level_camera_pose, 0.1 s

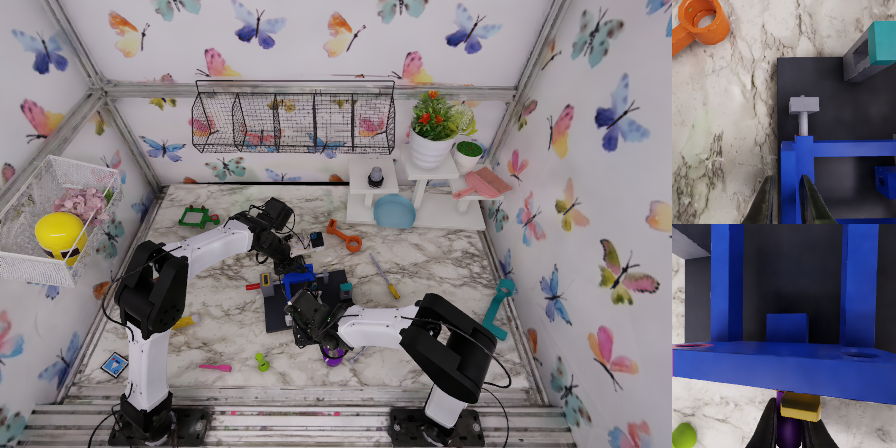R -64 845 341, -31 88 36, 95 25 21, 16. L -89 796 501, 49 87 10, 19 1 -98, 21. Camera 881, 1 77 63, 100 -1 0
R484711335469588536595525521016 L478699375549587510519501402021

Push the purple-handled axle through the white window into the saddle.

R484711335469588536594525521028 L478699375549586511519501402021
